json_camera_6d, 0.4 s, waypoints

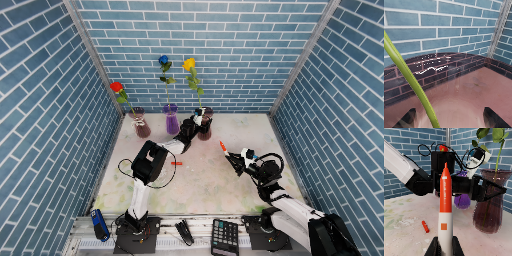R 179 135 760, -82 -48 31, 57 -63 52, 14. L 80 -58 939, 59 -58 56, 81 41 -43, 70. Camera 888, 1 -64 -77
{"right": {"position": [0.179, 0.135, 0.760], "rotation": [0.053, -0.608, -0.792, 0.570, -0.633, 0.524], "gripper": 0.014}, "left": {"position": [0.080, -0.058, 0.939], "rotation": [-0.020, -0.705, -0.709, 0.809, 0.405, -0.425], "gripper": 0.070}}

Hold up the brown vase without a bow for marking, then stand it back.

{"right": {"position": [0.179, 0.133, 0.760], "rotation": [0.053, -0.605, -0.794, 0.571, -0.634, 0.521], "gripper": 0.000}, "left": {"position": [0.079, -0.043, 0.968], "rotation": [0.020, -0.672, -0.741, 0.795, 0.460, -0.395], "gripper": 0.028}}
